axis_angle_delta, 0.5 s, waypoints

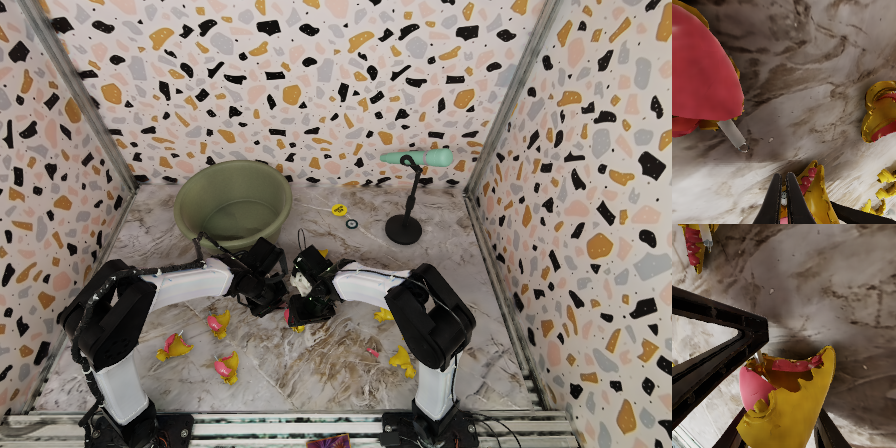R 240 -14 30, -3 44 -90, 35 -84 -42, 43. L 285 32 31, 15 -39 -91, 41 -81 41, 3. Camera -161 -72 876, 65 -4 -76, -2 -100 3

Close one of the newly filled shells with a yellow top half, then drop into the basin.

right position: 0.1 -0.8 2.2; rotation: 0.74 -0.66 -0.09 1.0; gripper: 4.4
left position: 0.7 0.4 0.1; rotation: 0.00 -0.54 0.84 1.4; gripper: 0.0
